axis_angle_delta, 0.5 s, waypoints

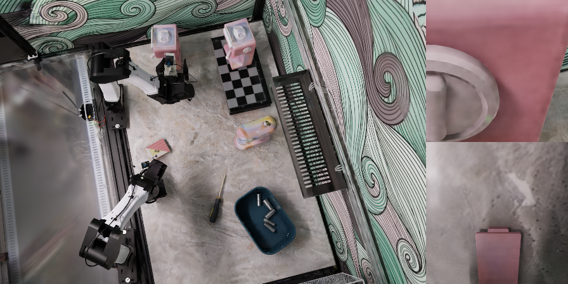R 132 -80 35, -1 -1 -100, 99 16 -1, 45. L 268 444 97, 19 96 -21, 98 -19 1, 84. Camera 343 -236 1417, 3 23 -97, 99 -13 0

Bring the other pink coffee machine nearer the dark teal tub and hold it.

right position: 0.0 0.1 -1.6; rotation: -0.06 -1.00 0.00 0.5; gripper: 4.6
left position: -0.2 1.8 -0.5; rotation: 0.13 0.11 0.99 5.0
